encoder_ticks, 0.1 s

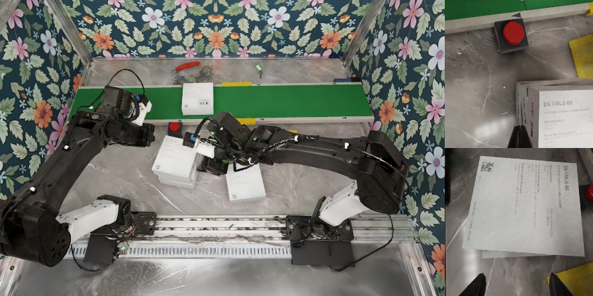R joints 61 85 57 -21 -11 -16, 164 57 136, 13 64 -75, 99 -16 4, 54. L joints -10 59 48 -52 13 -7, 232 222 146, 37 -29 -88, -20 -95 24, 0. Camera -180 -17 838, 48 2 -88, 3 -100 -1
2743,3010,2695,1807,1926,1864,54,1929,2723,2600,1452,2198,1974,0

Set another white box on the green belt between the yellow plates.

2748,2989,2680,1843,1960,1894,55,1928,2713,2589,1474,2209,1968,0
